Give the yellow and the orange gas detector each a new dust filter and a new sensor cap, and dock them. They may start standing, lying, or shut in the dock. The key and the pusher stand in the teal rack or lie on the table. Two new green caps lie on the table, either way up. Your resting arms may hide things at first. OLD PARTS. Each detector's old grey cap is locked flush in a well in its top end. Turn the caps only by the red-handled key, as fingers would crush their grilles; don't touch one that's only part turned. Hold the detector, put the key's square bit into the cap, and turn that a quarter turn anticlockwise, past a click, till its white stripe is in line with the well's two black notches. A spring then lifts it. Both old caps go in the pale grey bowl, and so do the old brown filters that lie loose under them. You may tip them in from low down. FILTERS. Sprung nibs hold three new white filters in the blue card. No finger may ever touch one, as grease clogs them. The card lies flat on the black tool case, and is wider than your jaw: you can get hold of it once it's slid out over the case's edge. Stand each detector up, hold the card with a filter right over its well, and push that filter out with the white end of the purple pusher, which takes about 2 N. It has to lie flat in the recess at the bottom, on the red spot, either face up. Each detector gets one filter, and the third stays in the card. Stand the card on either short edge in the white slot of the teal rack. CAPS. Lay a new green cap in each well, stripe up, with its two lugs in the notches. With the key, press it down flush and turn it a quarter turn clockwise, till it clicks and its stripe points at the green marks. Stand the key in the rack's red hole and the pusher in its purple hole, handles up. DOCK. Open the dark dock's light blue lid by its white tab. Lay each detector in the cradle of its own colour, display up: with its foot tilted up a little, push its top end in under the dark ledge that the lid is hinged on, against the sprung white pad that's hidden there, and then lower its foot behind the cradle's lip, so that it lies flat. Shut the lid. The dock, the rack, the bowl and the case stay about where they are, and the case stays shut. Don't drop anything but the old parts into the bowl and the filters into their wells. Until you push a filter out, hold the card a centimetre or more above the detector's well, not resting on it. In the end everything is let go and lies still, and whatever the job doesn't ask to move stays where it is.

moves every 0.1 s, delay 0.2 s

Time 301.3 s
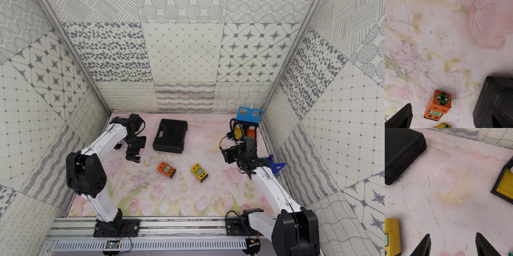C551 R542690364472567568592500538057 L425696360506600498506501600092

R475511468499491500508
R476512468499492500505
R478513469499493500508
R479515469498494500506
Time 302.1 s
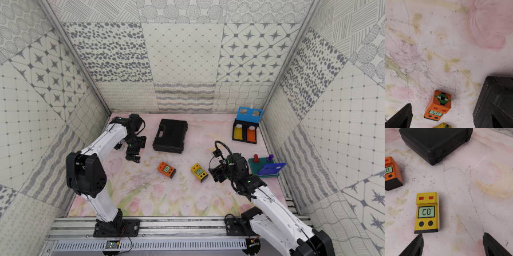C551 R524697343455566560580499560074 L425696360506600498506501600092

R491517492501501501500
R494508498502502502500
R495505501503502502500
R496504502503502502500
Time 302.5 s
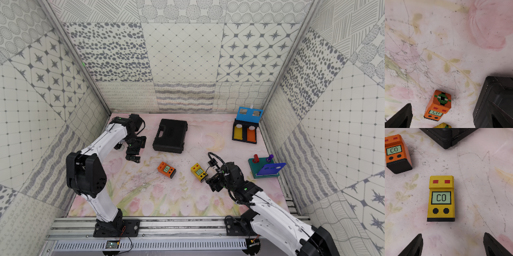C551 R521705336454570555576500565075 L425696360506600498506501600092

R495507500
R496507500502501502500
R496506500
R496507500
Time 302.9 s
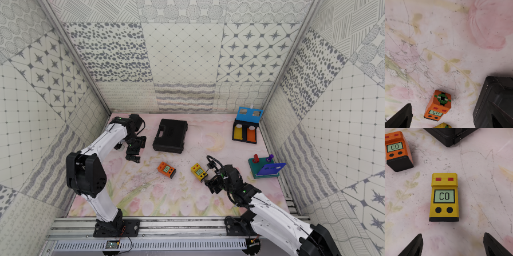C551 R520708335453569555576500565075 L425696360506600498506501600092

R495507500501501501500
R496506501
R498503502
R499501502
